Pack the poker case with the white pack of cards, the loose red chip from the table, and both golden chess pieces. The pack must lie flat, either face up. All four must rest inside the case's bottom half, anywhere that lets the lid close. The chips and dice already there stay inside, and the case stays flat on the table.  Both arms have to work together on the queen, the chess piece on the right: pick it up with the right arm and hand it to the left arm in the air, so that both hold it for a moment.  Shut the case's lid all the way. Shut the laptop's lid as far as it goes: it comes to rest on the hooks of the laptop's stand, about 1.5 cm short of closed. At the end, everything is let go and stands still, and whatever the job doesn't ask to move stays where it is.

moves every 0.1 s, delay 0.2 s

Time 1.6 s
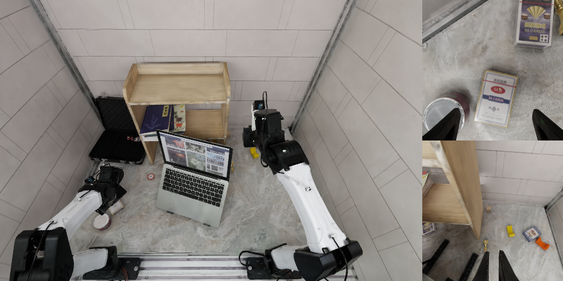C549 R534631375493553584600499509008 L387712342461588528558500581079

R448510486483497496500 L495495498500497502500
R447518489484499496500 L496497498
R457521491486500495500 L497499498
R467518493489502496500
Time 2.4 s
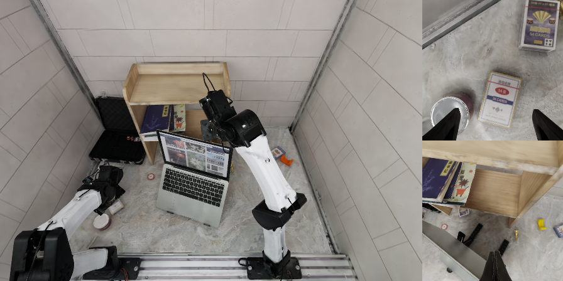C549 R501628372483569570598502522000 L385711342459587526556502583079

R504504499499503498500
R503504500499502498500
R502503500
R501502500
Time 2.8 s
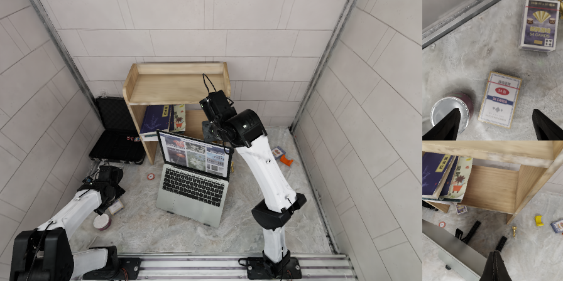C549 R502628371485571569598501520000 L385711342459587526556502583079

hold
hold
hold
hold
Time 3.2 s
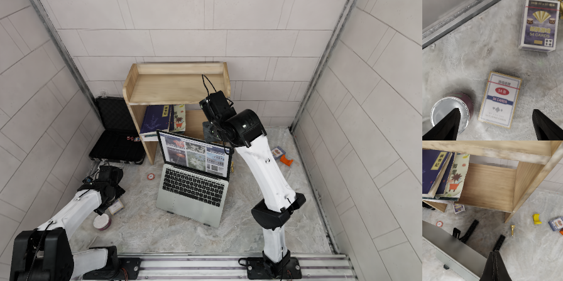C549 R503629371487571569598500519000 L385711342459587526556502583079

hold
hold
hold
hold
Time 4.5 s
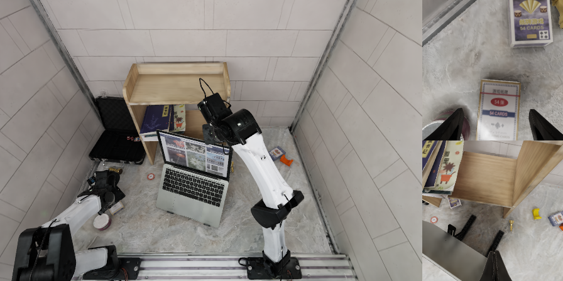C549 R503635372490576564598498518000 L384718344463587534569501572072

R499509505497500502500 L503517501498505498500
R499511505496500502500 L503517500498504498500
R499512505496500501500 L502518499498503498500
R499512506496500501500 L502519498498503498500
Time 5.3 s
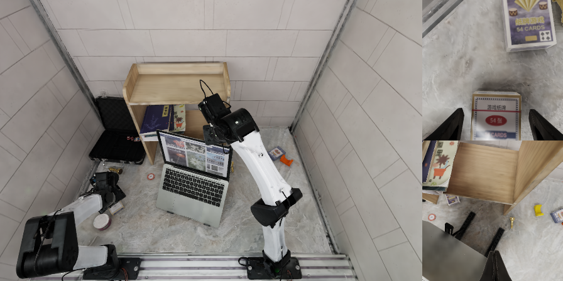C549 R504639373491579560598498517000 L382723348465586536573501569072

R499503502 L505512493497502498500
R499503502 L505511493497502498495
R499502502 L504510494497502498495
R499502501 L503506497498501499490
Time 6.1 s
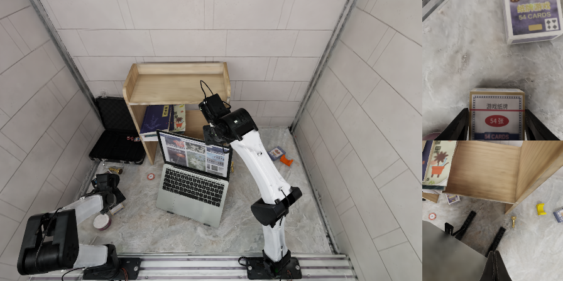C549 R503641374490580559598500518000 L383726346467588535574501567058

R501498499 L500500499500500500495
R501498499 L500500499500500500495
R501498499 L500500499500500500495
R501498499 L501500499500500500505
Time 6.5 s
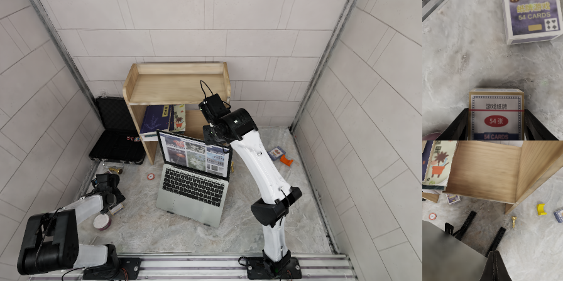C549 R503641374490580559598500518000 L383726346467588535574501567057

R501498499
R501498499
R501498499
R501498499
R501498499
R501499499
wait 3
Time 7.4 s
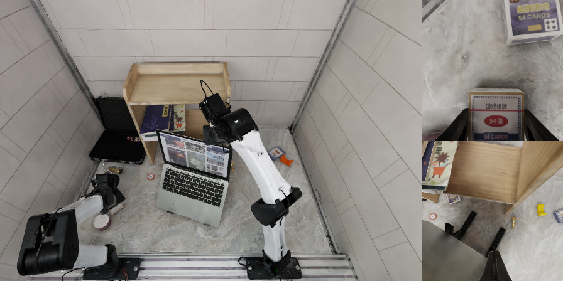C549 R503641374490580559598500518000 L383726346467587536574501567057

R497499489 L500490499
R494498479 L500479499
R490497463 L498461505500498500500
R485496450 L496444516502497500500
R482501443 L491450541505489498500
R484507444499503500500 L487466554505482496500
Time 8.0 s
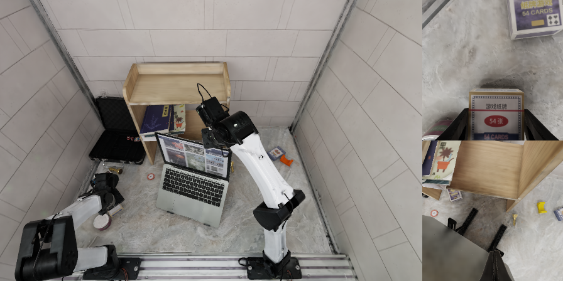C549 R501640368489580559598499519000 L383721345467589533574502568057

R486518447497505500500 L484487562504476494500
R487523451497506499500 L482496564504473494500
R488530455494506498500 L480493568506471495500
R489534458492506498500 L479489571508470496500
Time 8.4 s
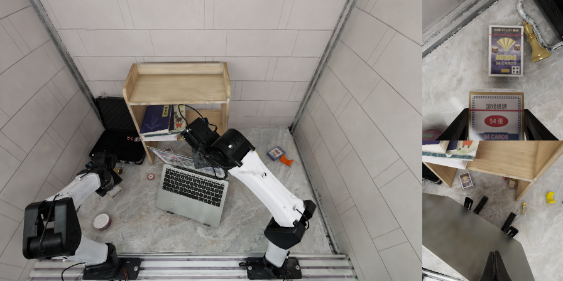C549 R495640351487580558597500523000 L381712360467589532565497576057

R490540462491507498500 L477489570508470496500
R492545463490506497500 L476491566507470495500
R493548467492506498500 L477494561505471495500
R492548471494505500500 L477496557503473495500
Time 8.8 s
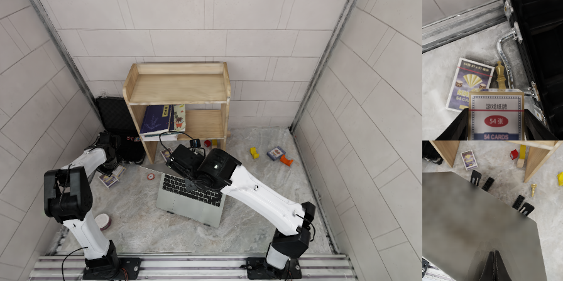C549 R489652335490586551598499522000 L376711386465590527539488591057

R491550475496504502500 L480501547501479497500
R489550478497504504500 L484505539499484498500
R489552484498503504500 L490508525497490500500
R489553488498503505500 L493508519496493501500
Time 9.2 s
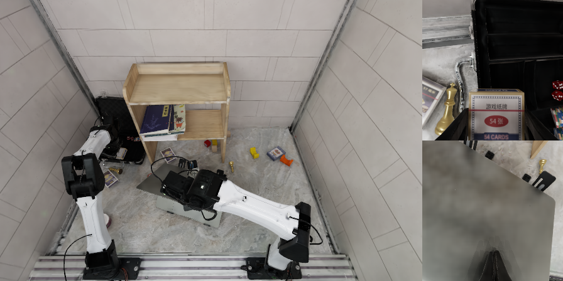C549 R488669325496590544598495520000 L371710409464590525518480596057

R491554496498503505500 L495506506496496501500
R492554501498503505500 L496503500496497501500
R494553508498502505500 L496501495497498502500
R495552514498502505500 L497500499499498502500
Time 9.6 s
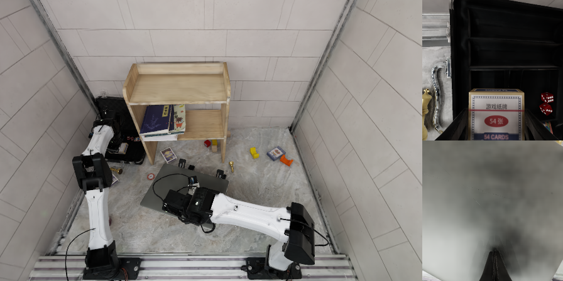C549 R487687321497591541598495519000 L370712416464591522512481598057

R497547519499501504500 L496501501
R497542521500500503500 L496500501
R497535518 L496500501
R498529516 L497501501
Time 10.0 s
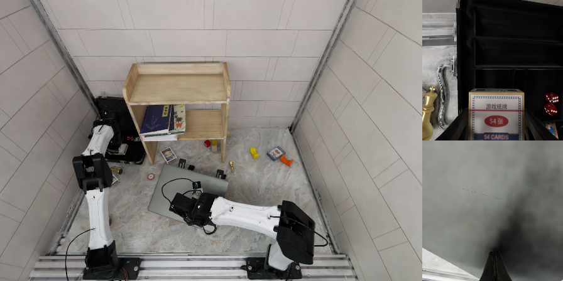C549 R489702324495592539599498516000 L370712415464591520511483598057

R498522512 L498500501
R499519509
R500515505
R501513503
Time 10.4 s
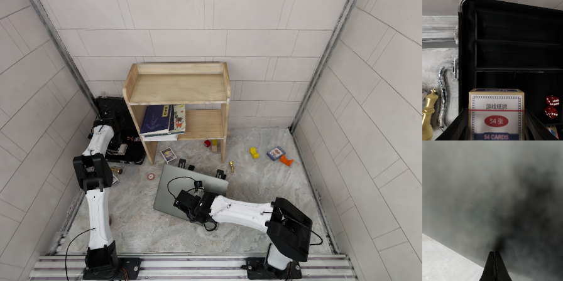C549 R488709329493592539599501516000 L369712415462591519510483598057

R502511501
R503511500
R504511500499500497500
R504511499499500497500
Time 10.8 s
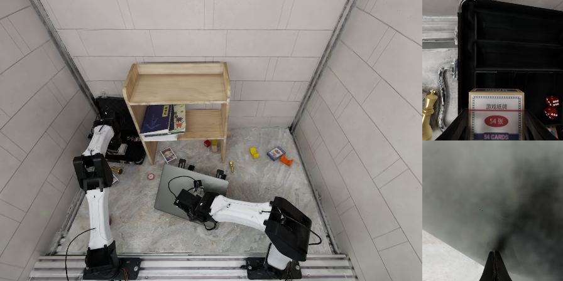C549 R488710330491591540598502517000 L369712416462590519510483598057

R505510499499500497500
R504507499
R503504499
R503504499
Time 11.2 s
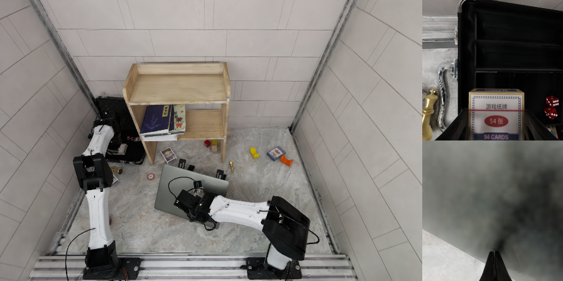C549 R488712330492592539598501517000 L369712416462590519510483598057

R503504499
R503504499
R503504499 L496506503
R503504499 L493510506
R503504499 L493511506
R503504499 L492513504
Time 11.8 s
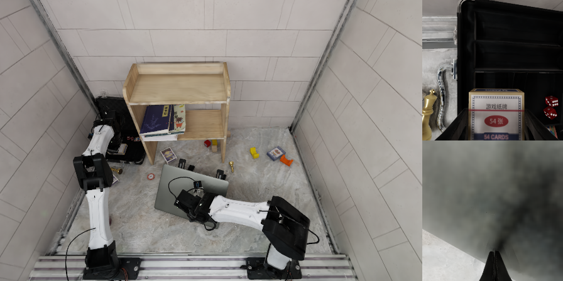C549 R488712330492592539598501518000 L369713416462590520510483598057

R503504499 L492513501
R503504499 L493508502
R503504499 L495509502
R503504499 L496512500
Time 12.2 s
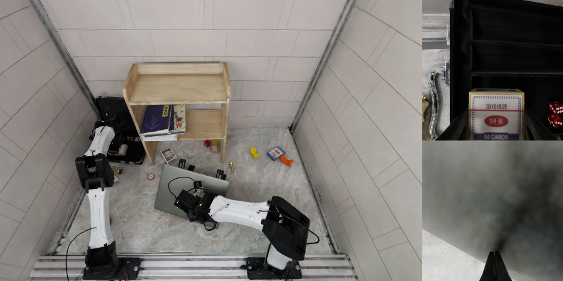C549 R488712330492592539598501518000 L368716417462590519509483598057

R503504500 L497514499
R503504500 L495513496
R503504499 L492510494
R503504499 L491507494
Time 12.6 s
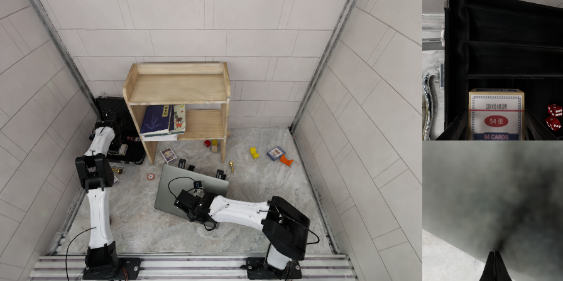C549 R488712330492592539598501518000 L367717418462590520509482598057

R503504499 L492503495
R503504499 L494499496
R503504500 L495499495
R503504499 L496499495
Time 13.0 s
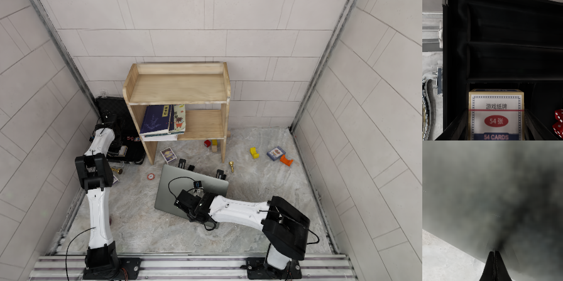C549 R488712330492592539598501518000 L366720418462590520509482598057

R503504499 L496499495
R503504499 L496499495
R503504499 L497499496
R503504500 L499496498
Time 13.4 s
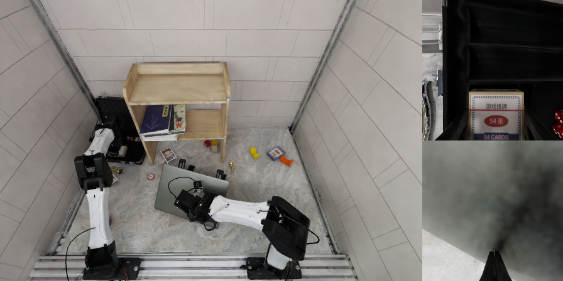C549 R488712330492592539598501518000 L366720417462590520510482598057

R503504499 L500496499
R503504499 L501496499
R503504499 L501496499
R503504499 L501496499
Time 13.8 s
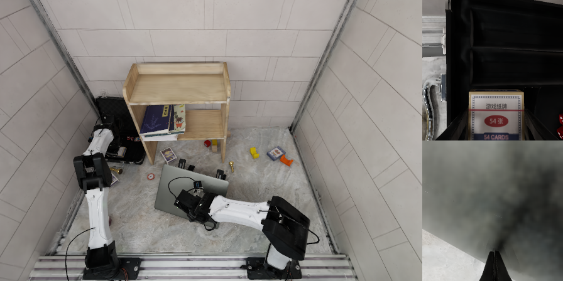C549 R488712330492592539598501518000 L365721417462590520510483598057

R503504499 L501497499
R503504499 L501497499
R503504499 L501497499
R503504499 L501497500
R503503500 L501497500
R503504500 L501497500
R503504499 L500497501
R503504499 L500497501
R503504499 L500498501
R503504500 L500498501
R503504499 L500498501
R503504499 L500498501
R503504500 L500498501
R502496495499501498500 L500498501500500500514
R500488491498501498500 L500498501500500500510
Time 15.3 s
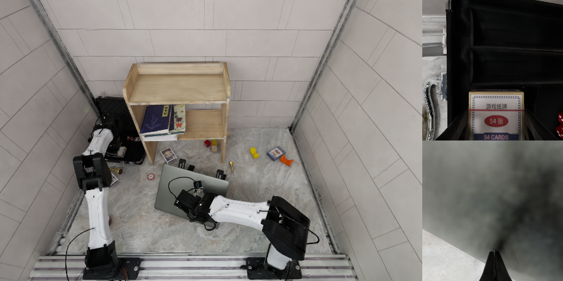C549 R488712330492592539598501518000 L365720417463591520510483598057

R499473484497503498500 L500498502500500500505
R497457479496504499500 L500501503
R510448485496505501500 L500496503
R529447492495506502500 L500492502
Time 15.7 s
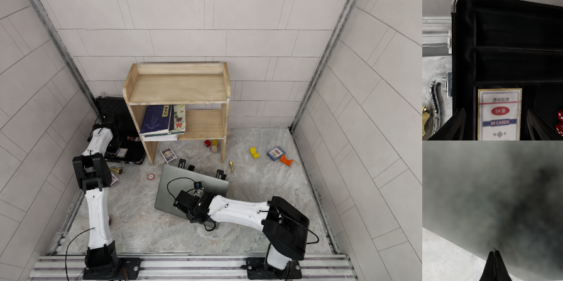C549 R488710328496593537599498517000 L365719416463591519510484598067

R551455502494507501500 L501479500
R561459510494507501500 L502475496498501499500
R563465513494505501500 L506479480494504497500
R563471511494502500500 L510486466491507495500
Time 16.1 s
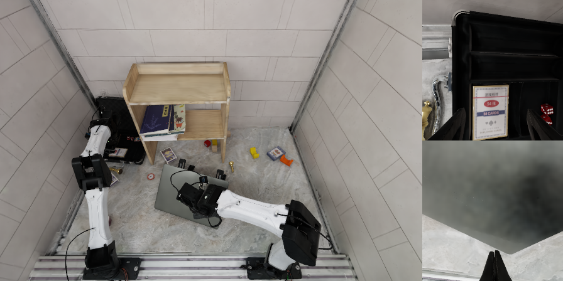C549 R497697328497594533600499510000 L365710418462590523510480597067

R560477513493500499514 L518495453487510492500
R557480517493498500506 L523490453490513491500
R545486529493498500505 L535495458492515491500
R532488540494497502500 L546505461492516490500
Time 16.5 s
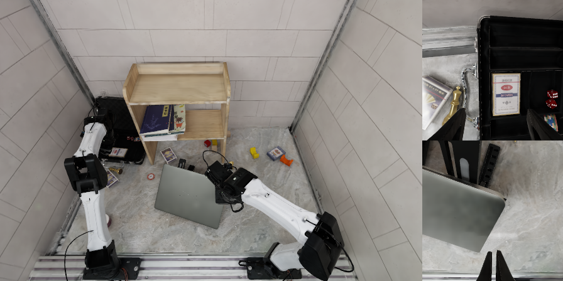C549 R518690336501596528600499499006 L368703407466592517514487598067

R513493552496496503512 L555516466492516489500
R501501558496496503510 L563524471492517488500
R494505561497497503515 L567527473492517488500
R490505564499498504510 L567526475493516488500
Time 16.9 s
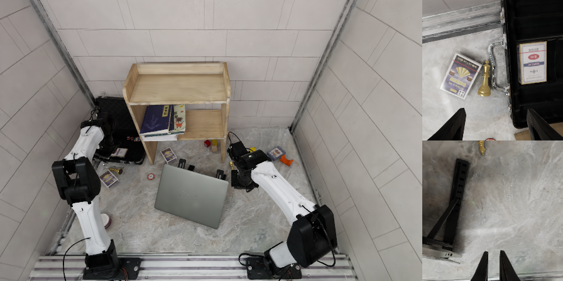C549 R532691349504598518600497494014 L379700391475596512525495597067

R490504565500500504514 L567524481493516488495
R491504565500501504509 L569524485492515488495
R490510556500501504509 L567525492493513489492
R489517545500501503505 L566528493492512490494
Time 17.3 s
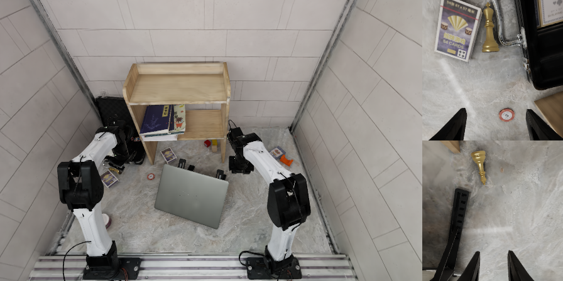C549 R531697370504599513600497493032 L399705383486599507540499592064

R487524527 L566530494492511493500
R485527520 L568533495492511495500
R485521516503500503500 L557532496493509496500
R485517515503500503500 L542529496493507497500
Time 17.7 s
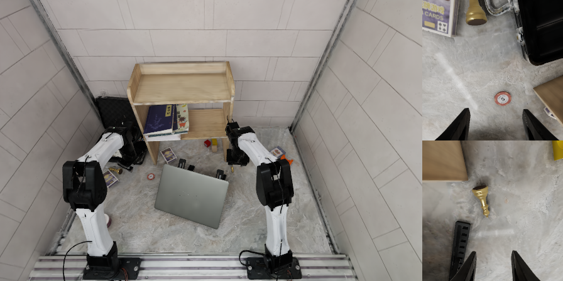C549 R530707384504599509600496491039 L409707382493600506545498590057

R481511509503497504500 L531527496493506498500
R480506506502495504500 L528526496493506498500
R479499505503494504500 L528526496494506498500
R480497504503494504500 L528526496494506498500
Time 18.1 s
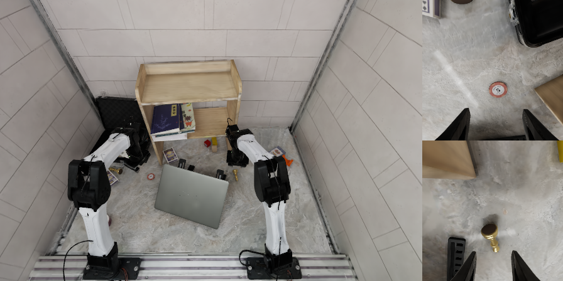C549 R532714387506599509599495486039 L414708382494600506546497589057

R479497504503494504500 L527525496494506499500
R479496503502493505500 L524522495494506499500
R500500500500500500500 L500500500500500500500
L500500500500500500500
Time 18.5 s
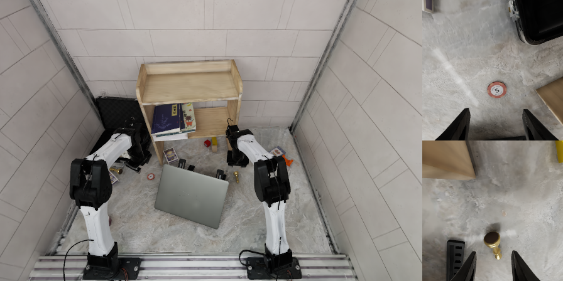C549 R532714387507599509599495485039 L416710383496600505546498589057

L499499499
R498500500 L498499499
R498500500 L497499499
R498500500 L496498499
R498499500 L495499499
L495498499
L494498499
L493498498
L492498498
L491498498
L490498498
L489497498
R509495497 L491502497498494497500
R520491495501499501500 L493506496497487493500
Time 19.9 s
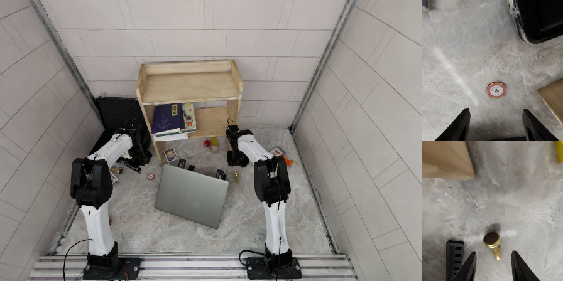C549 R533714387507599510599495484039 L416711383496600504546498589057

R525488498506494504495 L494510495495482489500
R527481502513490508495 L493513494494478488500
R524471512520489510492 L491516495493476487500
R518465521525487512492 L490517496494474487500
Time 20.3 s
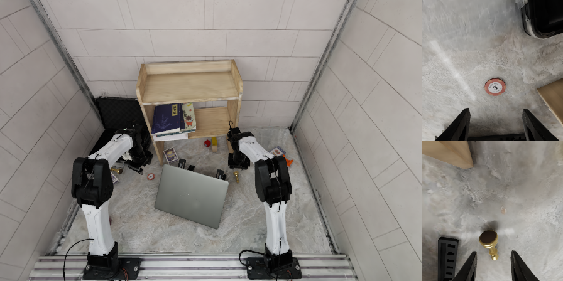C549 R535717384504600507600497491036 L418713382502600501540498592057

R511467526526486513492 L489521497495478490500
R508473524525485513492 L488525497496483493500
R508475523524485513492 L485523499498487496500
R509474523524485513492 L483520500500490497500
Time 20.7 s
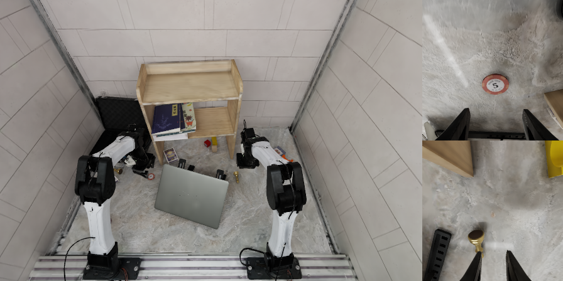C549 R540713386491597523600508505025 L423719381512599496525501597057

R508471525525485513492 L482516502501492498500
R506469526526485513492 L481514502501493499500
R504469526526485514494 L480509502500493499500
R503469525526485514500 L480504500500493499500
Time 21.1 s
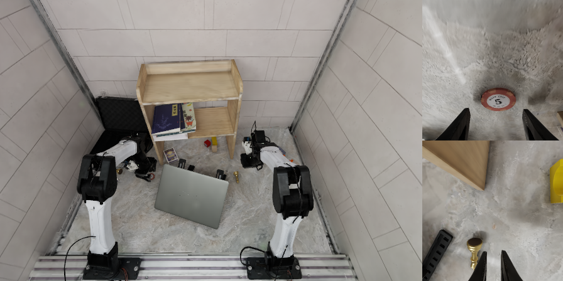C549 R542712390475590536596517523013 L424726381514599496521501598057

R503469526526485514500 L480500499500494499500
R502471527526484514500 L479499499500494499500
R500474528525484514500 L479500499500494499495
R499481527524483514500 L479499499500494499495
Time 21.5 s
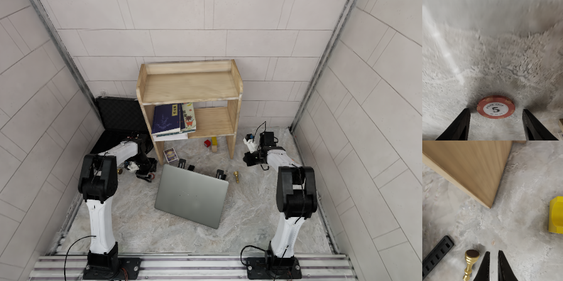C549 R542710395461580545589522539008 L424728381514599496520501598057

R498487528522484514495 L479499498499494500492
R498485530522484514495 L481499497499495500492
R497480534524484514500 L483499496499496501492
R497475536526484514500 L487499496499497502492
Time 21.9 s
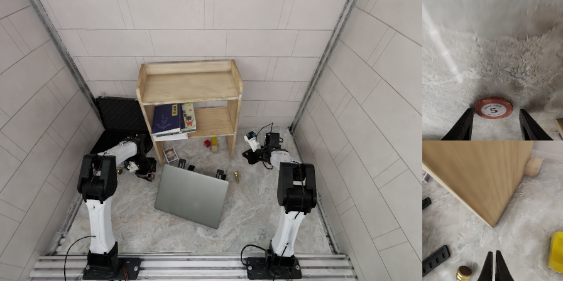C549 R541708402443564551578523558003 L424728382517599497519500598050

R498475535526483514500 L490499497499499503492
R498476533525483514500 L493499498499499503492
R499478531524484514500 L494499498499500503492
R500479529523484514500 L494499498499500503495
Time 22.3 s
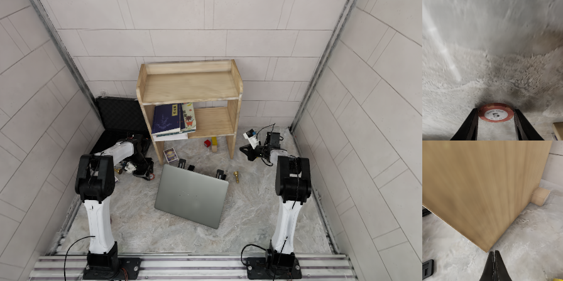C549 R538709411428547551565520574000 L421728381519598497516500599038

R498479526520486512500 L494499498499500503495
R498479523517488511500 L494499498499500503506
R498480518513491509500 L494499498499500503500
R500481514510493507500 L494499498499500503500
